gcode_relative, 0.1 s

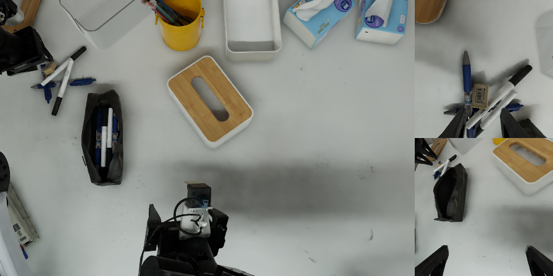R 193 43 141, 71 28 -65, 9 -95 -31, 88. L 513 351 56, 14 -24 -96, 28 -92 27, 37. Camera 153 6 868, 23 -2 -97, 0 -100 2

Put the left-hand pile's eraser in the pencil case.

T1 G91 G1 X0.1 Y0.4 Z0.1 A0.1 B-0.1 C0.0 S88.7
T2 G91 G1 X-0.8 Y-0.1 Z-4.7 A-0.1 B0.4 C0.0 S36.2
